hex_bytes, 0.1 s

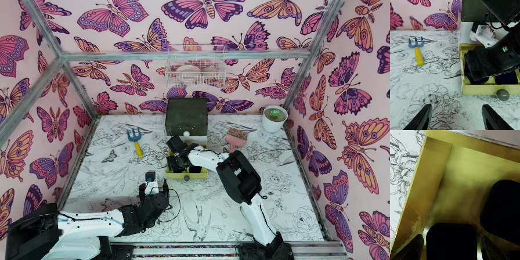R -95 873 503, -28 90 34, 93 17 33, 70. L -166 781 364, 2 36 93, 100 -1 -2, 60. Camera 907, -1 77 64, 100 1 0

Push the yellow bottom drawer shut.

82C7EE7A68008008003F77FA8087FC7F87F88055CB
